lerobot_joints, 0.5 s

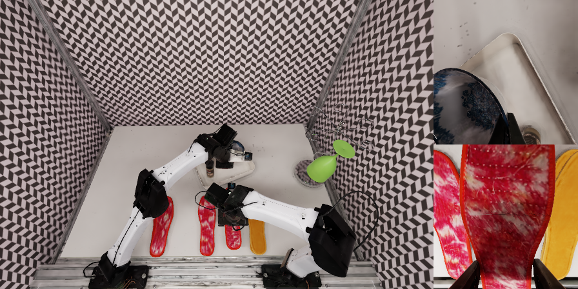R joints 55 84 58 -58 8 53, 174 -102 86, 17 1 -99, 2 -100 0, 57. L joints -44 140 136 -56 2 56, 423 -110 116, 32 -38 -87, -92 10 -38, 5. Camera -117 -56 896, 63 1 -78, -1 -100 -2
{"right_j1.pos": 54.9, "right_j2.pos": 84.0, "right_j3.pos": 58.1, "right_j4.pos": -57.5, "right_j5.pos": 8.4, "right_j6.pos": 53.1, "right_grip.pos": 61, "left_j1.pos": -44.4, "left_j2.pos": 140.2, "left_j3.pos": 136.3, "left_j4.pos": -56.1, "left_j5.pos": 2.4, "left_j6.pos": 55.8, "left_grip.pos": 6}

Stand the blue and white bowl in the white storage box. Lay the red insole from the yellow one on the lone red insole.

{"right_j1.pos": 63.9, "right_j2.pos": 102.1, "right_j3.pos": 69.8, "right_j4.pos": -53.5, "right_j5.pos": 8.8, "right_j6.pos": 61.6, "right_grip.pos": 42, "left_j1.pos": -44.6, "left_j2.pos": 140.1, "left_j3.pos": 120.9, "left_j4.pos": -40.3, "left_j5.pos": -0.1, "left_j6.pos": 53.1, "left_grip.pos": 0}
